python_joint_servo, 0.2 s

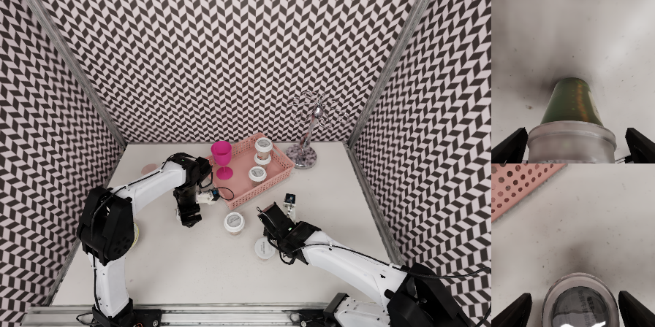R joints 40 75 40 -28 28 45, 270 -179 80, 60 -11 -80, -19 -98 -1, 84. L joints -27 118 93 -76 -9 38, 322 168 67, -8 21 -97, -91 -41 -1, 92. Camera -44 -55 793, 64 1 -77, 0 -100 -1
right.servo_j([0.705, 1.317, 0.702, -0.494, 0.489, 0.779])
right.gripper.move(0.084)
left.servo_j([-0.479, 2.051, 1.625, -1.320, -0.153, 0.661])
left.gripper.move(0.092)

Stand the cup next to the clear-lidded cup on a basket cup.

right.servo_j([0.701, 1.323, 0.673, -0.479, 0.475, 0.779])
left.gripper.move(0.094)
